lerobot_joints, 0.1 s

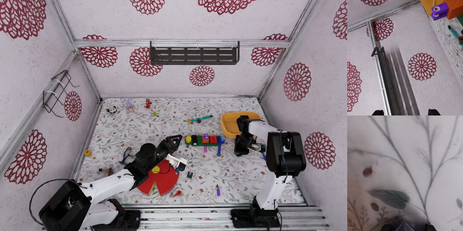R joints -1 110 69 -53 1 106, 322 -309 14, -4 -3 -100, -96 27 3, 30. L joints -43 70 27 37 2 110, 282 37 220, 71 -70 -9, 18 30 -94, 40. Camera -129 61 885, 64 -1 -77, -1 -100 0
{"right_j1.pos": -0.7, "right_j2.pos": 109.5, "right_j3.pos": 69.1, "right_j4.pos": -52.8, "right_j5.pos": 1.0, "right_j6.pos": 106.0, "right_grip.pos": 35, "left_j1.pos": -42.6, "left_j2.pos": 70.1, "left_j3.pos": 27.0, "left_j4.pos": 37.1, "left_j5.pos": 1.9, "left_j6.pos": 109.8, "left_grip.pos": 45}

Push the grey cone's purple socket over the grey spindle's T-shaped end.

{"right_j1.pos": -1.3, "right_j2.pos": 107.5, "right_j3.pos": 68.5, "right_j4.pos": -50.9, "right_j5.pos": -0.7, "right_j6.pos": 103.9, "right_grip.pos": 34, "left_j1.pos": -42.6, "left_j2.pos": 70.1, "left_j3.pos": 27.0, "left_j4.pos": 37.1, "left_j5.pos": 1.9, "left_j6.pos": 109.8, "left_grip.pos": 45}
